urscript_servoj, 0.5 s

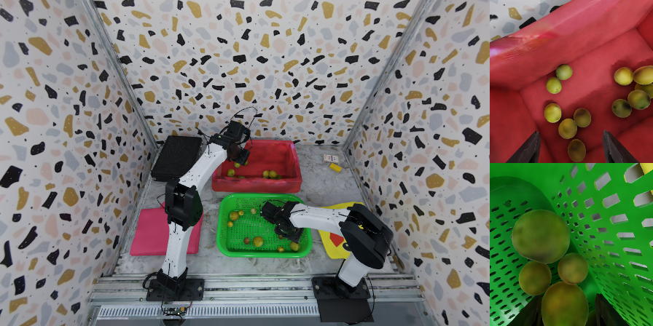R joints 50 98 54 -51 18 83, 202 -147 32, 17 -30 -94, -52 -84 17, 49. L joints -26 126 124 -55 -1 5, 498 71 196, 50 -23 -83, -49 -87 -6, 60. Camera -121 69 891, 64 -2 -77, -1 -100 2
servoj([0.8700, 1.7025, 0.9343, -0.8934, 0.3091, 1.4546]) # right
rq_move(123) # right
servoj([-0.4470, 2.1923, 2.1649, -0.9686, -0.0149, 0.0957]) # left
rq_move(94) # left

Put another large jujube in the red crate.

servoj([0.8668, 1.6897, 0.9569, -0.9012, 0.2798, 1.4479]) # right
rq_move(163) # right
servoj([-0.4879, 2.1214, 2.2118, -1.2209, 0.0385, 0.2134]) # left
rq_move(92) # left
